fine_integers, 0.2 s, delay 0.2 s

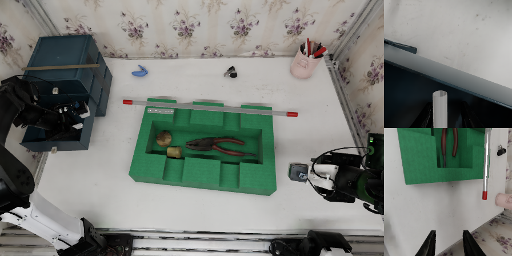R 183 -277 204, 51 20 -84, 86 -12 49, 32. L 351 420 97, 22 -28 -93, -92 -38 -11, 32. Camera 5 -5 748, 47 5 -88, 2 -100 -4
18275,-27745,20369,20636,19293,7812,3172,35130,41963,9651,24627,-16852,5325,3204

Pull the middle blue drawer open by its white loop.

18274,-27729,20377,20649,19298,7817,3194,35675,42371,9663,24797,-17082,5504,1973
